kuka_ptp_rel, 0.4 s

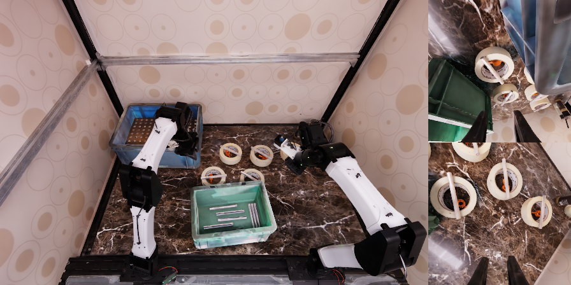R joints 12 79 77 -58 1 -35, 335 -236 217, 49 10 -87, 65 -70 29, 20. L joints -15 119 124 -87 20 -87, 390 142 195, 3 -36 -93, 94 -30 14, 31. Camera -126 66 886, 64 0 -77, -1 -100 0

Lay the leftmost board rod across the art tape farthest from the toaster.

R: GRIP(19.6)
L: PTP_REL {A1 1.71, A2 0.09, A3 0.38, A4 -0.76, A5 0.42, A6 0.71}
L: GRIP(31.4)
